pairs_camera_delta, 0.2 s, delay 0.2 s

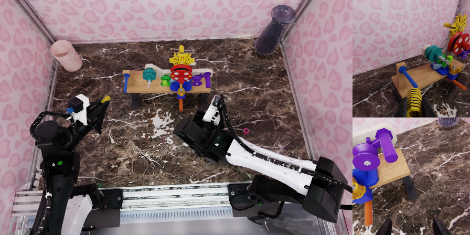R 115 -18 760, 18 -58 79, 94 35 4, 50. L -238 -48 689, 54 -75 38, 84 50 -19, 17. Camera 879, 0 -34 -94

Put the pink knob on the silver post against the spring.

R: position x=+45 y=+17 z=+11 rotation rx=-11.8 ry=-4.6 rz=+10.5 grip=+1 | L: position x=+60 y=-4 z=+8 rotation rx=+2.4 ry=-4.2 rz=-13.8 grip=-17
